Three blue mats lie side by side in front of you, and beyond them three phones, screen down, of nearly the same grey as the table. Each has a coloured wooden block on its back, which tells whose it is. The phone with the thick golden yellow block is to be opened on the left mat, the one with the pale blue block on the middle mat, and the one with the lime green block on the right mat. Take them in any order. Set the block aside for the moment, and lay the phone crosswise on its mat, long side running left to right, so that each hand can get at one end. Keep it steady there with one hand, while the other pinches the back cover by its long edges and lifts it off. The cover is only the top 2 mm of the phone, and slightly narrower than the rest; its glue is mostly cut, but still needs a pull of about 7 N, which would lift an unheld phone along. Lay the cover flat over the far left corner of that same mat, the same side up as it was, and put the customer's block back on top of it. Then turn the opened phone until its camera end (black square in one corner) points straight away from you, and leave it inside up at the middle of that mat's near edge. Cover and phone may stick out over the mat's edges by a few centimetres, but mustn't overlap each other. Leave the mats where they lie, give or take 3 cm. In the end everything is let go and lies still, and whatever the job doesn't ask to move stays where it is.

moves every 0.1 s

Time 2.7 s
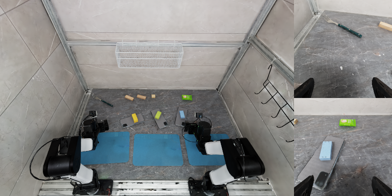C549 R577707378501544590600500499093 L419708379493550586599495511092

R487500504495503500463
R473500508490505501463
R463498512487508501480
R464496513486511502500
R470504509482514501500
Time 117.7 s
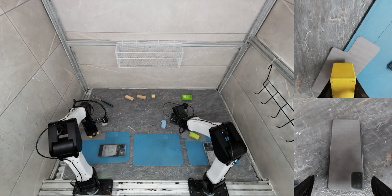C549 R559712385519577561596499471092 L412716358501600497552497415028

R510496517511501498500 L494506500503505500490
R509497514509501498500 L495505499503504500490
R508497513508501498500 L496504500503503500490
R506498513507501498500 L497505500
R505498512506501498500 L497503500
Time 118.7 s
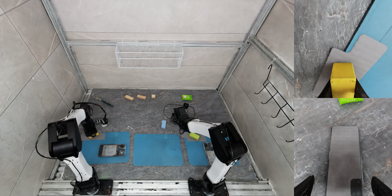C549 R561711387519572566596501471092 L411718358500600499549499413028

R505500508503501498500
R503502505
R501502502
hold
hold
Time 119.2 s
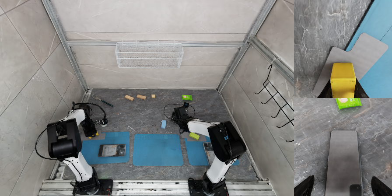C549 R562711389521570568595500470092 L410718358500600500549500413028

hold
R500502499
R500502499
R503508504 L500500499500500500540
R505513509499501500500 L500499499500500500540
R504515508 L501499498499500500540
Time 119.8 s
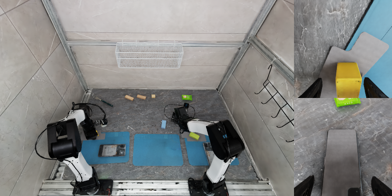C549 R563715390523571566595499469092 L410719358500600500549500413069

R500512506 L501498500500500500527
R496505506 L501484501500500500520
R496503505502499502500 L501471501500500500507
R496504503 L506460498500502500500
R497506501 L510455495500503500500
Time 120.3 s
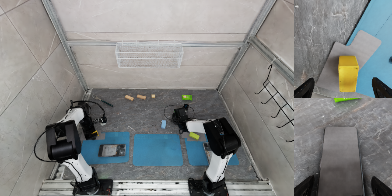C549 R564718391523571567595499469092 L410712358500600502549501413092

R497505501 L521464484499507500500
R497505501 L529474476497511499500
R497505501 L536485472496514499500
R497505500 L537493468496515499500
R498504500 L535506469496514500500
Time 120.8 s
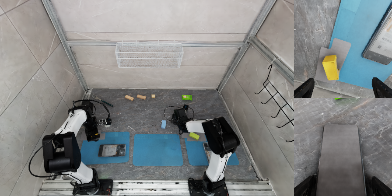C549 R564720391523571567595499469092 L421704351500600502536502407092

R497502500 L533514472497513500500
R497501501 L531517475498512500500
R497500501 L531516480500512500500
R497500501 L530510484502511500500
R498500500 L527506488502510500500
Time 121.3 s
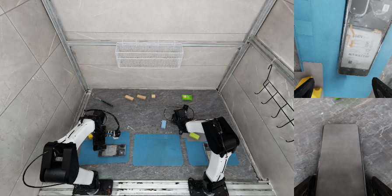C549 R563720391523571567595499469092 L434710339501600498516498401092

R497500500 L522504490502507500500
R498500500 L514503495501503500500
R498500500 L512504495501502500500
L511504496501501500500
L512504495501502500500
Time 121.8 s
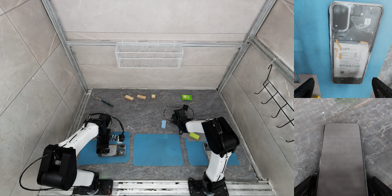C549 R563720391522571567595500469092 L439711336501600499509499400092

L511503496
L509503497501501500500
L509503497
L509503496501501501500
L509503497501501501500
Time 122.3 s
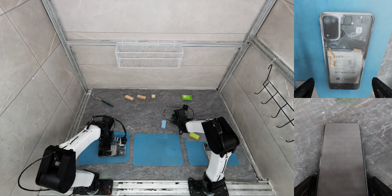C549 R563720391522571567595500469092 L442713333501600499505499400092

L506501498
L503500500
L501500502
hold
hold
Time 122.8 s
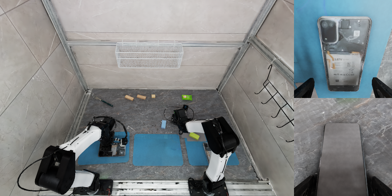C549 R563720391522571567595500469092 L443713333501600500504500400092

hold
hold
hold
hold
hold
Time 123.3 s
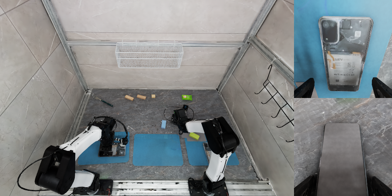C549 R563720391522571567595500469092 L443713333500600501505501400092

hold
R500500501501500500464 L505505499499502500500
R500500501501500500464 L509511499499503500500
R500500500500500500480 L507515499
R501500500500500500480 L503517499
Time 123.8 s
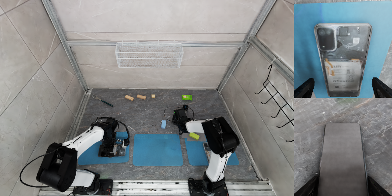C549 R563720391521571567595500469077 L445716333500600499502499400092

R501500500500500500480 L500515500
L501513501
R500495500 L501509501
R500491500 L501507501
R500488500 L500504500
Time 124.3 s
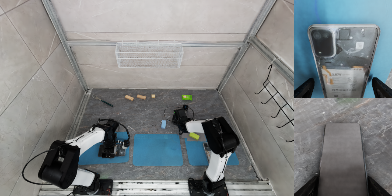C549 R563720391521571567595500469077 L445720333500600500503500400092

R500485500 L500504499
R500482500 L500504498
R500479501 L500504498
R500477502 L499504498
R499477504 L499504498
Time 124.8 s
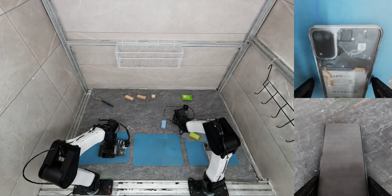C549 R563720390522573565595498470077 L446720333500600501503501400092

R499478505503501501490 L499503498
R498479506504501501490 L499503497
R498479507504500501490 L499502498
R499479507504501501490 L500501498
R499479507504501501490
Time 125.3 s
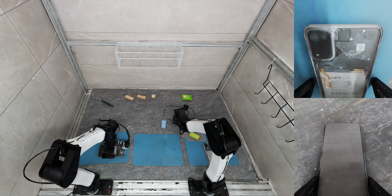C549 R563719389522574564595497470077 L445721333500600500503500400092

R498480507505500501490
R498482509506500501490
R499487508505501501490
R499493507503501501490
R500496504
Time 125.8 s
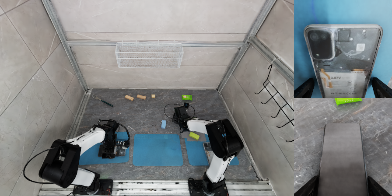C549 R563715391521572566595500470077 L445721333500600500503500400092

R500499502
hold
hold
R495492493501494500490 L500500500500500500464
R488484486501487500490 L500500500500500499464
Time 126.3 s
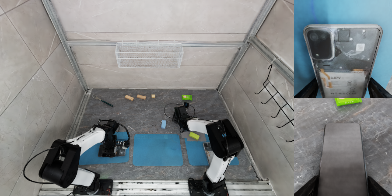C549 R563713391521572567596500470077 L445721333500600500503500400077

R482480477501481500490 L500500500500500499480
R477482472500476499490 L500500500500500500480
R472493469498473499490 L500500500500500500480
R470503468496471498490
R470509467496470498490 L499488500500498500490
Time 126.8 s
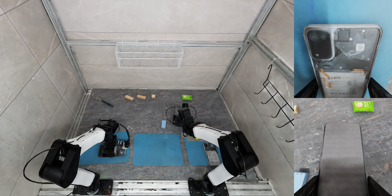C549 R557705381504570572600501494077 L445721333500600500503500400077

R469510468497470499490 L499477500500496500490
R468509469498469499490 L497475499500489499490
R466507470499469500490 L497476500502482499490
R466506470500469501490 L496482500502476499490
R466505469500469501490 L494487499501473500490
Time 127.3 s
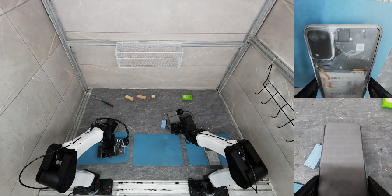C549 R549706372485571569598499521077 L445717331500600499514499401077

R466505468500469501490 L494490500501471500490
R466505468499468501490 L494490502502470499490
R466507467499468501490 L494491502502470499490
R467508465499468501490 L494492501502470499490
R467510462498468500490 L494493500502470500490
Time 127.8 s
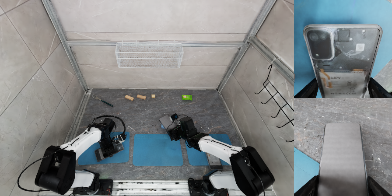C549 R540706362464570561585498552077 L442716331500600498549499413077

R467510461498468500490 L494493499502470500490
R468509460497468501490 L493494498501470500490
R469511458496467501490 L492495497501470500490
R470512456496467500490 L492495497501470500490
R470513455495467500490 L493495497501470500490
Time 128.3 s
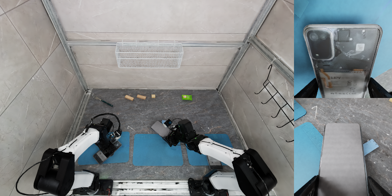C549 R530706352447570548565497576077 L440715330500600499575499434077

R471513453495467500490 L493495498501470500490
R472512453495467501490 L493495498501470500490
R472512453495467501490 L492495497501470500490
R472512453495467501490 L492495497501471500490
R472514453494467501490 L492496497502471500490
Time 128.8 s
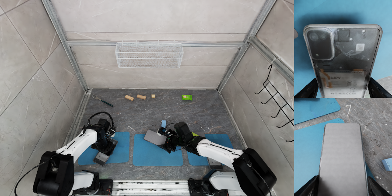C549 R521707341436571530538495592077 L437715329501600499593499463077

R472517454493467501490 L493496497501471500490
R474520457493470501490 L493498498501471501490
R477519462494473502490 L493498499501474501490
R481516467494477503490 L494499499502478501490
R484515474495482504490 L495502500502482501490
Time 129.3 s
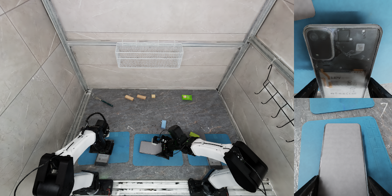C549 R515713332433574512513496599077 L435716327501600497600499491077

R487513478495485504490 L496504502503487501490
R489513480495487504490 L496505505503490501490
R491514480494489504490 L496505506503491501490
R492514479494489504490 L497505507503492501490
R493515478493489504490 L497506506503493501490
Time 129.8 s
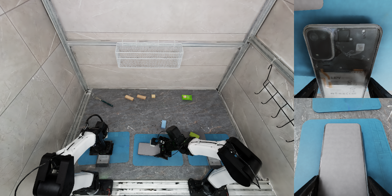C549 R512716332432573510508494599077 L435719327501600498600499501077

R495514477493490503490 L497504505503495501490
R497515476492491503490 L497503505502496501490
R498515475492491502490 L497502506502497501490
R498515476491491502490 L498501506502497501490
R499514476491491502490 L498500505502498501490
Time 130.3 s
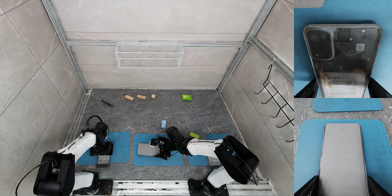C549 R512717332431572510507493600077 L435720327501600498600499503077

R499512476491492502490 L497500504502498501490
R499511476491492502490 L497500504
R499511476491492502490 L497500503
R500511476491492502490 L498500503
R500510477492492501490 L498500503
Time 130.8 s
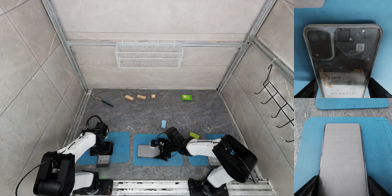C549 R512719330431572506505496600077 L435720327501600498600499503077

R499505483494494502490 L498500503
R499503486495495501490 L498500502
R500502490496497500490 L498500502
R501502493496498500490 L498500502
R502502496 L498500502
